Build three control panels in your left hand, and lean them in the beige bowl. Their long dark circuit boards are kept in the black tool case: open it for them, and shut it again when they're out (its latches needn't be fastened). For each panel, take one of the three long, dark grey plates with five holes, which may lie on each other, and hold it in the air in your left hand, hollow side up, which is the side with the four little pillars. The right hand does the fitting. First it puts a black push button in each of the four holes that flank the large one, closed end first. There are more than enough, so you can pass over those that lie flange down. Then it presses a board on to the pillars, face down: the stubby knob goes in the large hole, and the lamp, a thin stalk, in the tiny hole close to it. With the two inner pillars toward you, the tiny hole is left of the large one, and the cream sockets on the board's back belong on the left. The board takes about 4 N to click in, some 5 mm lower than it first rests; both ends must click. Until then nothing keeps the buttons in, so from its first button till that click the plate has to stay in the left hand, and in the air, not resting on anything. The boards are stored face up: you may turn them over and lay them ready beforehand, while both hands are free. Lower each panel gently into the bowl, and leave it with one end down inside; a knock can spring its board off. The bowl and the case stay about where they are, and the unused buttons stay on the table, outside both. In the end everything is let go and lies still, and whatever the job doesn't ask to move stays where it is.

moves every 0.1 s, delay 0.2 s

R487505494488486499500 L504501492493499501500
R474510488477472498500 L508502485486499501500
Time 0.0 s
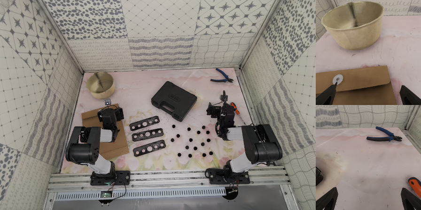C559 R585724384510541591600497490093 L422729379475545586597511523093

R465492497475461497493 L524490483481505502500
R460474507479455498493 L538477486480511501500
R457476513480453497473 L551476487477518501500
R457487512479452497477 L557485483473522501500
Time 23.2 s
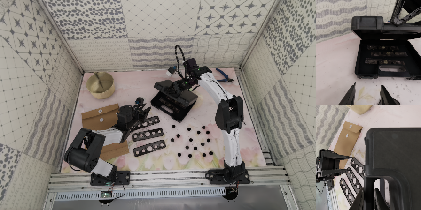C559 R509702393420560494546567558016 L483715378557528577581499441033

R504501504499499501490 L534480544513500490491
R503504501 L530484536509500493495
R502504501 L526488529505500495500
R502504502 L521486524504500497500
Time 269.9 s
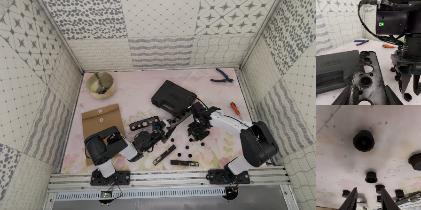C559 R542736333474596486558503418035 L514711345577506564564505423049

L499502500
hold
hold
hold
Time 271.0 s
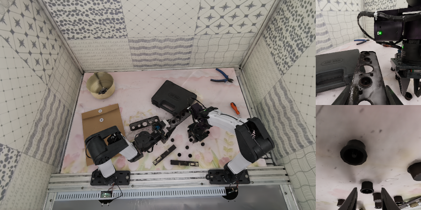C559 R543740332477595480557497418035 L513711345576506564564505423049

R498500502
R499500502
R499501501
hold
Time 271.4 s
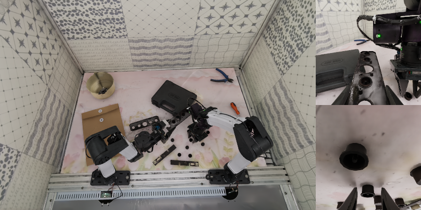C559 R543741333477595480557497418035 L513711345576506564564505423049

hold
R499500501500500500495
R499500501500500500495
R499500501500500500492
R499500501500500500492
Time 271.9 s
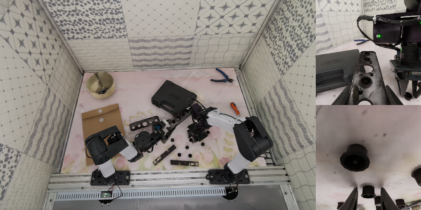C559 R543741333477595481557497418032 L513711345576506564564505423049

R499500501500500500492
R499500501500500500492
R499499501500500500492
R499499501500500500492
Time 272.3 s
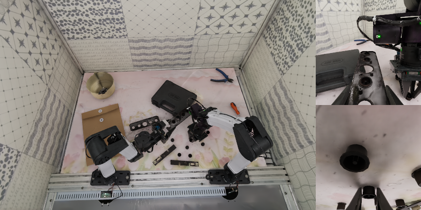C559 R543742333477595480557497418020 L513711345576506564564505423049

R499499501500500500495
R500499501500500500495
R500499501500500500506
hold
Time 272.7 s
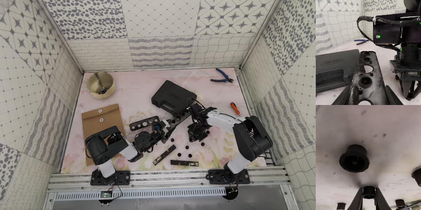C559 R543742333477595480557497418019 L513711345576506564564505423049

R501488498502500500500
R504478495504501501500
R506461491506502501500
R507447489508504501500
R502438484505505496500 L504500496499501500490
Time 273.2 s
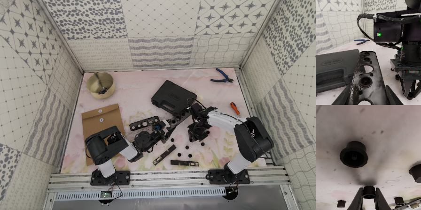C559 R543739332476595481557499418019 L513711345576506564564505423049

R496435480501506490500 L507500491500503500490
R485435482499504488500 L512500483500506500490
R480436486499504488500 L517500476500508501490
R475452499500504491500 L517500476500508501490
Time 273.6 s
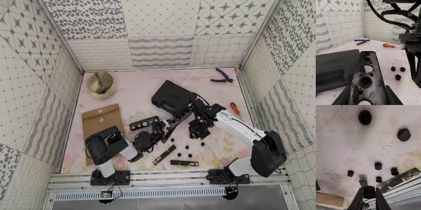C559 R539719330475596490557506418020 L514711344577506564564505423049

R471470510501503493500 L514501479499507501490
R471489519501503495500 L508501488499504501490
R469498525502502497500 L505501494
R474505520502502499500 L503501496
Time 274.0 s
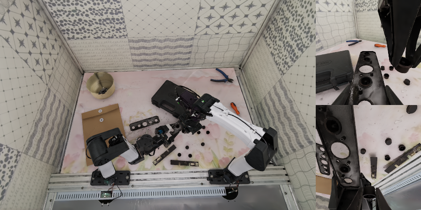C559 R526702332479597492558506418019 L518711338581506558558505418049

R480511513503502499500 L503500497
R490512503502501499500 L503500497
R495511499502501498500 L503500497
R499509499 L502499497
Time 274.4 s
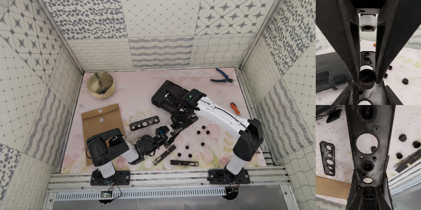C559 R518705337480598491558504418020 L518712337582507557557505418049

R501508499 L502497498
R502506500 L501496500
R502506501 L501497501
R502506500 L501498501
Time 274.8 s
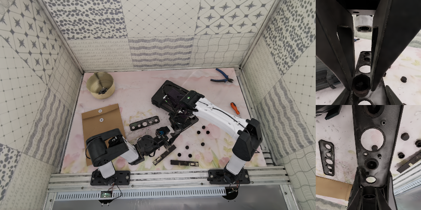C559 R517706337480598492558505418020 L519712337582508557556505417049

R502506500 L501498501
R502505500 L501498501
R501502501 L501498501
hold
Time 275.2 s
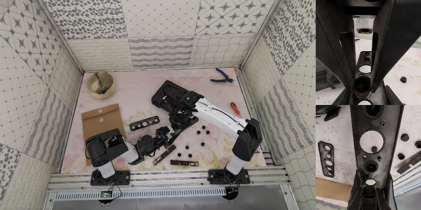C559 R517707337482598492557504418020 L519712337582508556556505417049

hold
hold
hold
hold
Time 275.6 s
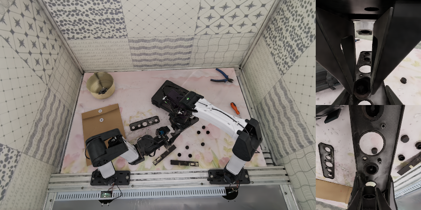C559 R517707337482598493557504418020 L519712337582508557556505417049

R498504497497500501500
R496508495494500501500
R495509495494499500500
R496508495494499501500
R497504496496500501500
R497501497497500502500
R498501497497500501500
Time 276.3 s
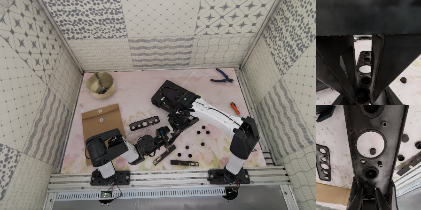C559 R517710336484598489557501418020 L519712337582508556556505417049

R498501497
R498501498
R498501498
R497501497497500502500 L500498500
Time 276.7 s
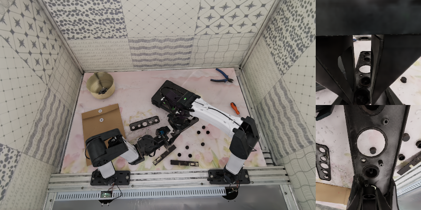C559 R516710336483598489557500418020 L519712337582509556556505417049

R495500496497500503500 L500497500
R494499496497500504500 L500497500
R495499496497500503500 L500497500
R497500498498500502500 L500498500
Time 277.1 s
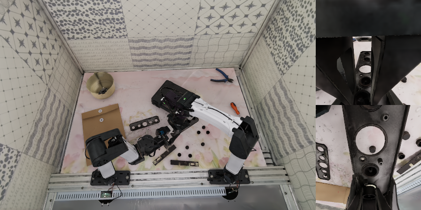C559 R516710335482597487557499418020 L519712337582508557556505418049

R498500498
R498500499
R499500499
hold
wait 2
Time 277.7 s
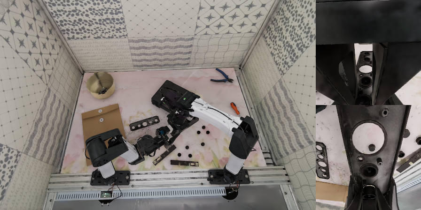C559 R515710335481597486557499418020 L519712337582508557557505418049

hold
hold
R500502500500499499500
R501502501501499498500
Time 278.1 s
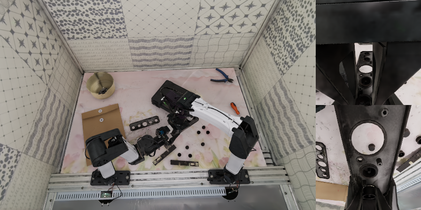C559 R515710335481597485557498418020 L519711337582507557557505418049

R501503501
R502504501
R502503501
R502502501
R502502501
R502502501
R502502501
R502502501
R501501501
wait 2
R501501501
R502501502
R502501502500500499514
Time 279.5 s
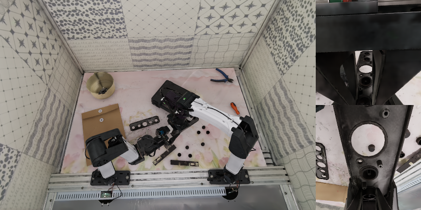C559 R515711335481597485557498418020 L519712337582508557557505418049

R502501501500501499508
R501501502
R501500503 L501499498
R501500502 L501499498
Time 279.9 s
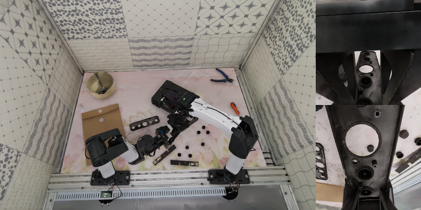C559 R516711335482597485558498418029 L519712337581508558557505418049

R501500502 L501499498
R501500502 L501499498
R501500502 L501499498
L501499498
R502484501505501504500 L501499498
R503467499509500508500
R506455496511500511500
R508445493512499513500
R512453496509497510500 L496506507499498502490
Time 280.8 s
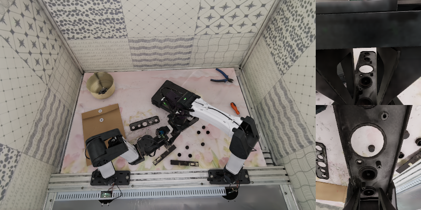C559 R516709335480597487558501418027 L519711337582506557557505418049

R516465500505494505500 L493507511499496502490
R521474494504482501500 L487507519499494502490
R526476486506470500500 L482507526499491502490
R526481470507460498500 L482508526499491503490
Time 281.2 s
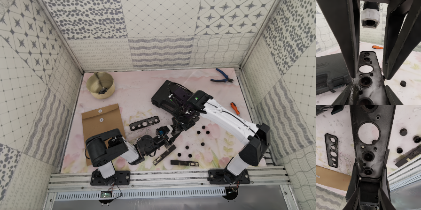C559 R520698336474596495560512421027 L519709338582504558557504418049

R527482459508455498500 L485509520498493503490
R528485453508453498500 L491509512498495503490
R528489449507452496500 L494509507498497503490
R525493452508452496500 L496509504498498503490
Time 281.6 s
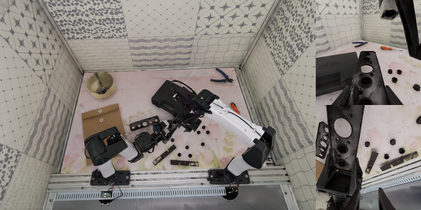C559 R526696330479597492582513444027 L514709344577504563563504423049

R523495456508452497500 L496509504498498503490
R518500463509452499500 L496509504498498503490
R514503469510452500500 L496509504498498503490
R507510476510452502500 L496509504498498503490
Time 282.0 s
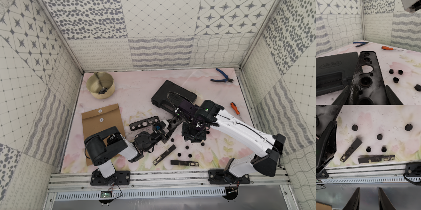C559 R531695315489599490599510488027 L514709344577504564563504423049

R501514481511451503500 L497509503498499503490
R495519488511451505500 L498508501498499503490
R489521493511451507500 L499507500
R486524497510451508508 L500505500
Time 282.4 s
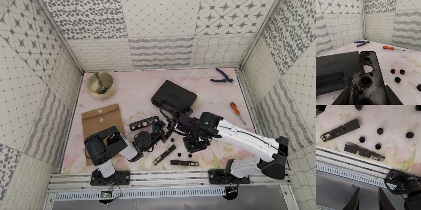C559 R534701307497600492594505535027 L513710345576505564564504424049

R483525499510451509508 L500503499
R482526498510450509511
R481526498510450510507
R479527498510451510500
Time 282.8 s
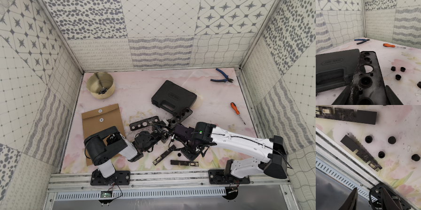C559 R533712305499600497568503573036 L513711345576507564564505424049

R478527499510452510500
R480529498508459509500
R482533497506465507500
R491529496503479504500
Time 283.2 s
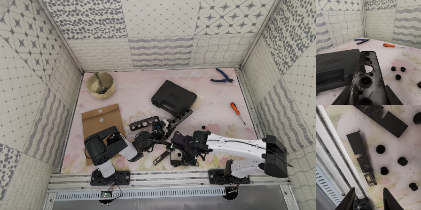C559 R530724303496600503529499596041 L513711345576507565564505424049

R497522495500489502500
R496509497500495503500
R494501498500497504500
R493497498500498505500
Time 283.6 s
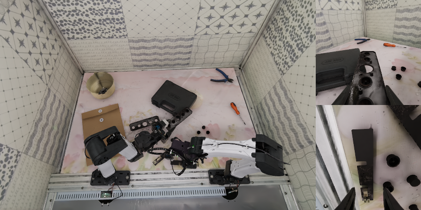C559 R531734302498600504509496600041 L513712345576507565565505424049

R494496497499498504500
R495496497499498503500
R496496496499498503500
R496496497499498503500
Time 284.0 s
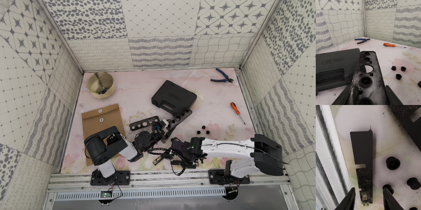C559 R530735302497600504509496600041 L513712345576508565565505424049

R496496497499498503500
R497496498
R498497499
R499498499
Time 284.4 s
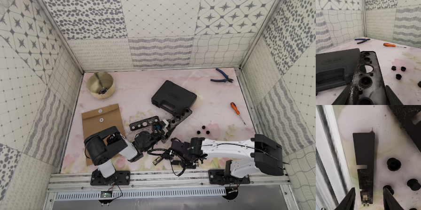C559 R530735302495600504507496600041 L513712345576508565565505424049

hold
hold
hold
hold
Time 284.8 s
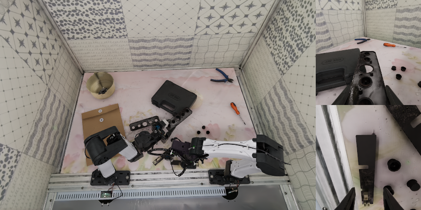C559 R529734302494600504507497600041 L513712345576508565565505424049

R498508499499500497500
R495516498499499494500
R496515498499499494500
R496510499499500496500
R495506501500501498500
R495509501500501497500
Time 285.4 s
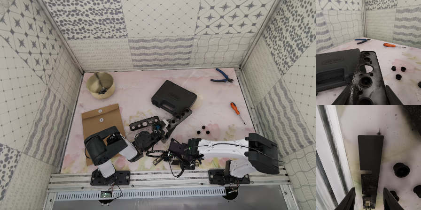C559 R529738301499600502505498600041 L513712345576507565565505424049

R496509501500501497500
R496506501
R496502502
R497501502
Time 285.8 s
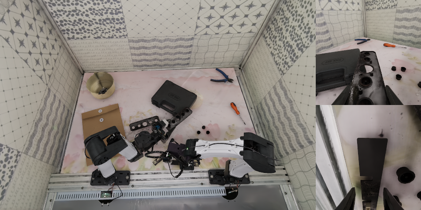C559 R529740300501600501505498600041 L513711345576507565565505424049

R498501501
R498501501
R498500502
R498499502
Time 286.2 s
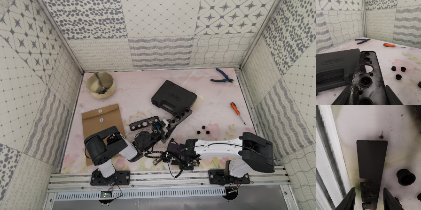C559 R529741300501600501505499600041 L513711345576507565565505424049

hold
hold
hold
hold
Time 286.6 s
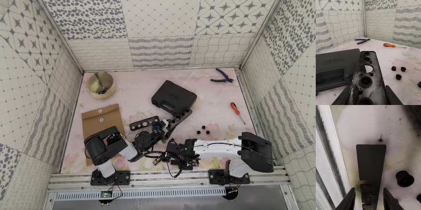C559 R528740301501600501505498600041 L513711345576507565565505424049

R501501500500500499500
R501502500
R500502500
R500502500
R500501500500500499467
R500501500500500499467
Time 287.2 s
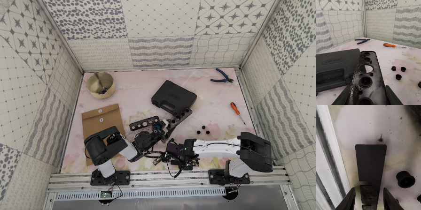C559 R528741301502600501505499600041 L513711345576507565565505424049

R500501500500500500482
R500500500500500500485
R501500500500500500485
R501500500500500500485
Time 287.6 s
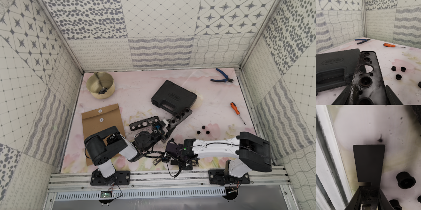C559 R528741301502600501506499600024 L513711345576507565565505424049

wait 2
R504489499500501503490
R507478497500503505490
R509462498500512510490
R511452499499521512490
R513459503496533508490
R512468505491542504490
R511478507488547501490
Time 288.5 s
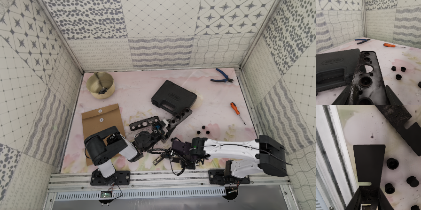C559 R529730301491599504517497599024 L513711345576507565565505424049

R511482507487547500490
R510481506487547500490
R509479506488547501490
R508478506488547501490
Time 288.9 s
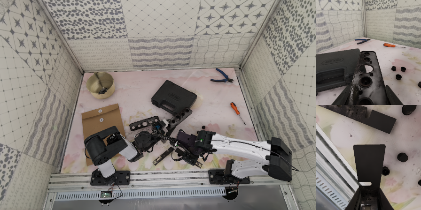C559 R532723305491600501558505582024 L513711345576507565565505424049

R509478506488547501490
R509479507488547501490 L503500496500502500490
R509479507488547500490 L506500492500503500490
R509479506488547500490 L512500484500506500490
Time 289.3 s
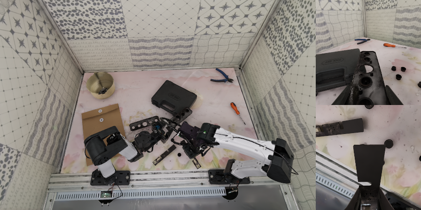C559 R535718309490599496588511546024 L513711345576507565565505424049

R508478506488547500490 L517500476500508500490
R509480506488547500490 L516500476500508500490
R509480507488548500490 L513500481500507500490
R509480507487547500490 L507500490500504500490
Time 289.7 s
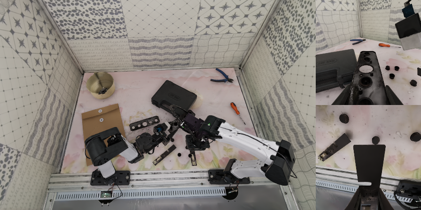C559 R537712313486599492599514500024 L516711340579507560560505420049

R509480507487547501490 L504500495
R508480511488545501490 L502500497
R508481513488543501490 L502500497
R505483524490536501490 L502500497
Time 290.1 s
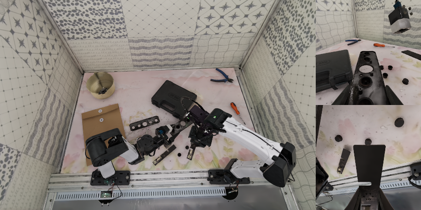C559 R540707317481598490588512454024 L518711338581507558558505418049

R504486534491530501490 L502500497
R500492542494520501490 L502500498
R498496546497512501490
R495503534499506501490
